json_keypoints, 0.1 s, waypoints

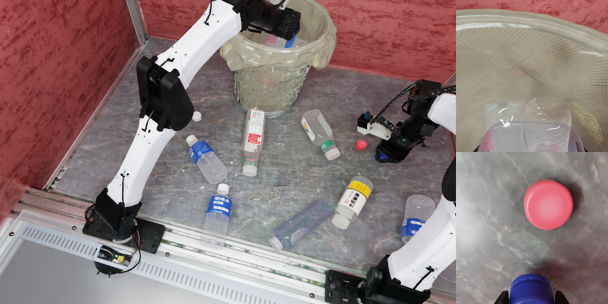R 377 -333 38, 10 0 -99, 87 -48 9, 31. L 574 15 254, 68 -44 -58, -45 -88 13, 59. Camera -120 2 701, 51 13 -85, 25 -97 0
{"right": {"points": [364.3, -333.2, 156.9, 354.6, -320.6, 35.3, 398.6, -345.0, 39.8]}, "left": {"points": [492.3, 66.8, 324.1, 556.7, -20.1, 259.0, 592.2, 49.2, 248.9]}}

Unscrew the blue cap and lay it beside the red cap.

{"right": {"points": [357.3, -334.3, 145.5, 343.9, -322.2, 25.5, 375.3, -339.7, 25.6]}, "left": {"points": [494.6, 54.9, 307.2, 562.9, -18.6, 236.4, 587.1, 27.3, 231.4]}}
